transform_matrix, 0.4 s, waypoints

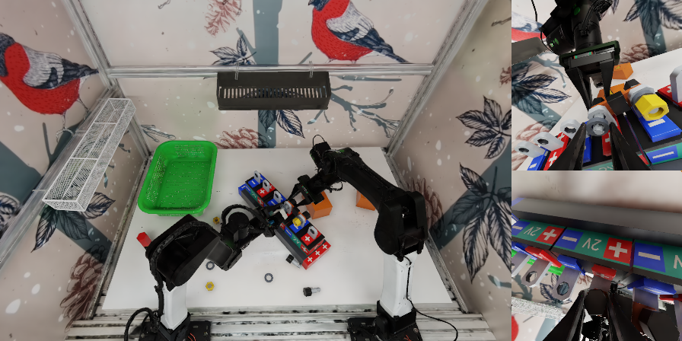R 366 -65 140, -12 64 -76, -80 -52 -31, 26. L 336 -20 142, 60 -80 -3, -69 -50 -52, 29. Camera -111 72 887, 64 -1 -77, -2 -100 0
right matrix: 0.590 -0.799 -0.121 0.366 -0.569 -0.517 0.639 -0.065 -0.573 -0.308 -0.760 0.140; gripper: 0.026
left matrix: -0.400 -0.695 0.598 0.336 -0.334 -0.497 -0.801 -0.020 0.853 -0.520 -0.034 0.142; gripper: 0.029

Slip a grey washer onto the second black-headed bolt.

right matrix: 0.599 -0.792 -0.121 0.364 -0.563 -0.524 0.640 -0.062 -0.570 -0.315 -0.759 0.139; gripper: 0.000
left matrix: -0.425 -0.680 0.597 0.341 -0.350 -0.485 -0.802 -0.028 0.835 -0.550 -0.032 0.141; gripper: 0.000
